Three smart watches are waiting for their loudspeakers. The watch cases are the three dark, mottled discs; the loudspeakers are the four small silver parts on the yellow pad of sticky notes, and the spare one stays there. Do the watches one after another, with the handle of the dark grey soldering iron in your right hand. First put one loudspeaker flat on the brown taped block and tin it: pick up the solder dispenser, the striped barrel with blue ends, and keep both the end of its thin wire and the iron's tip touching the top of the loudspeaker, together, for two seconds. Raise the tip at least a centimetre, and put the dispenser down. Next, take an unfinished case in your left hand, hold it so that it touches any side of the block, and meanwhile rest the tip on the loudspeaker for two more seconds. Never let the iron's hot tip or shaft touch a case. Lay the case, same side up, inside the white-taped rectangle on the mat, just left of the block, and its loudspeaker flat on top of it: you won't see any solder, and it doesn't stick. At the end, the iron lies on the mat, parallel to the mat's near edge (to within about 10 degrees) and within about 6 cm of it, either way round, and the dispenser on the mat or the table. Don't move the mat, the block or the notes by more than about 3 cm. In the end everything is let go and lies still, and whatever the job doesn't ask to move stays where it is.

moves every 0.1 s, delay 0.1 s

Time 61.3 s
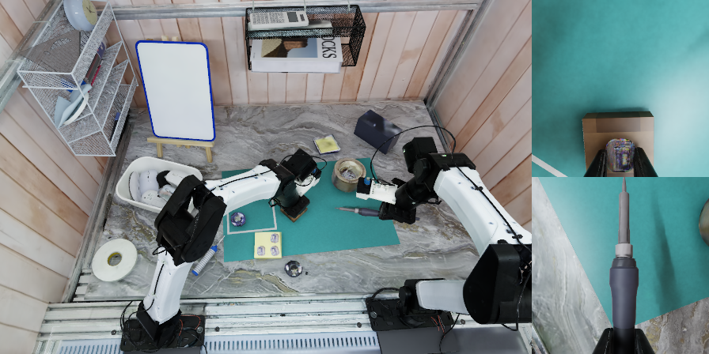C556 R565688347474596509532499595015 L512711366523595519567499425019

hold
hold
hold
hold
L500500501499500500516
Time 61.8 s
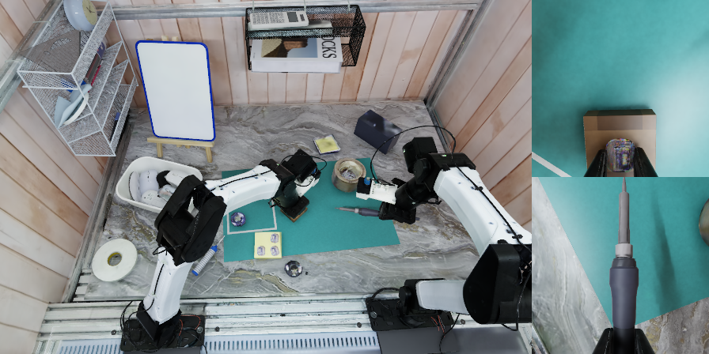C556 R565688347474596509532499595015 L512711366522596519567500426019

L500499501499500500516
L500499501500500500512
L501498501
L501491500
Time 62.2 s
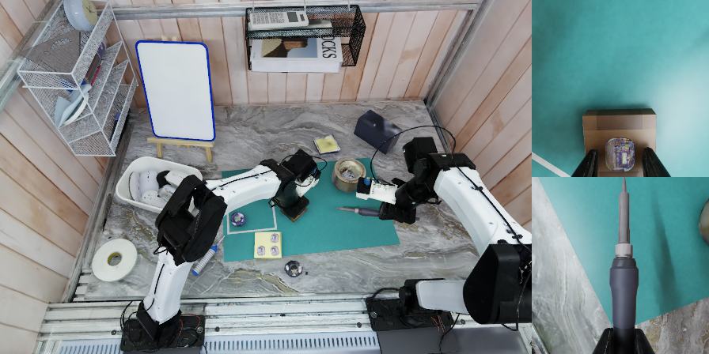C556 R565688347474596509532499595015 L511711366521596519567500426033

L501484501
L495471500501501498500
L489461499502501497500
L470464494505502494510
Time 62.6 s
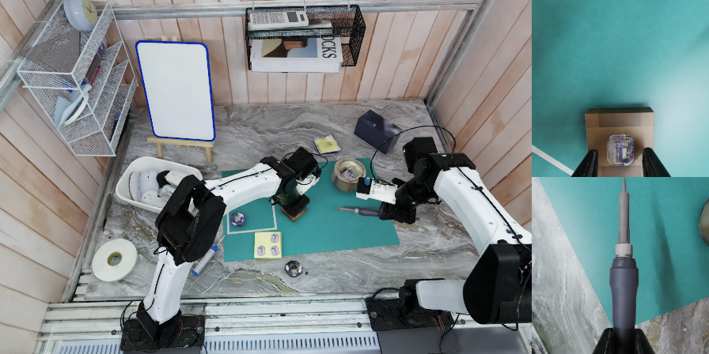C556 R565688347474596509532499595015 L511709366520596518567500426033

L453466493508503491510
L433475491511504487516
L430481494514505484511
L437485497516506483514
